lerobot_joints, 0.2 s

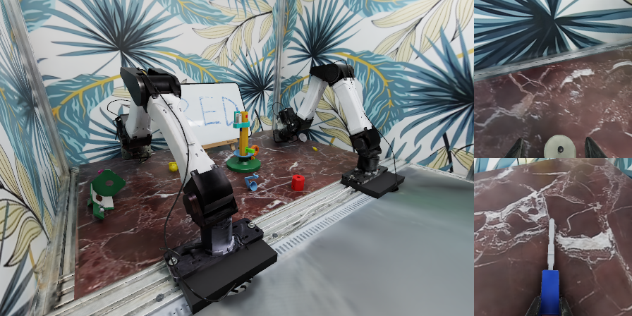R joints -2 122 54 36 17 11, 501 -367 14, 78 -31 -54, -37 -93 0, 13. L joints 7 136 85 21 19 11, 616 323 46, 85 -23 -48, -27 -96 -1, 46. Camera -301 462 349, 77 -53 -36, -57 -82 0
{"right_j1.pos": -2.1, "right_j2.pos": 122.1, "right_j3.pos": 53.8, "right_j4.pos": 35.8, "right_j5.pos": 16.6, "right_j6.pos": 10.9, "right_grip.pos": 14, "left_j1.pos": 7.4, "left_j2.pos": 135.9, "left_j3.pos": 85.4, "left_j4.pos": 21.1, "left_j5.pos": 19.2, "left_j6.pos": 10.7, "left_grip.pos": 49}

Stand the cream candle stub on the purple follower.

{"right_j1.pos": -2.1, "right_j2.pos": 122.1, "right_j3.pos": 53.8, "right_j4.pos": 35.8, "right_j5.pos": 16.6, "right_j6.pos": 10.9, "right_grip.pos": 0, "left_j1.pos": 7.2, "left_j2.pos": 136.0, "left_j3.pos": 85.7, "left_j4.pos": 20.4, "left_j5.pos": 19.6, "left_j6.pos": 10.8, "left_grip.pos": 49}
